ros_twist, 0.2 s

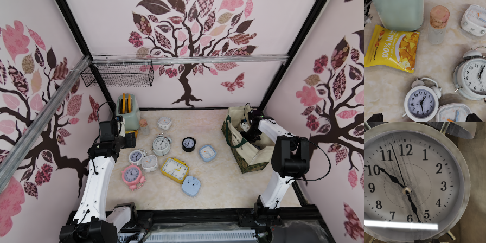R 388 -333 79, 16 -1 -99, 10 -100 2, 10. L 317 332 250, 69 4 -72, 6 -100 0, 70. Camera -116 60 891, 64 -1 -77, -2 -100 -1

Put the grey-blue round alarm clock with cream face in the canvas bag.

right_twist: {linear: {x: 0.004, y: 0.000, z: -0.025}, angular: {x: 0.00, y: 0.00, z: 0.00}}
right_gripper: {position: 0.000}
left_twist: {linear: {x: 0.000, y: 0.000, z: 0.000}, angular: {x: 0.00, y: 0.00, z: 0.00}}
left_gripper: {position: 0.070}
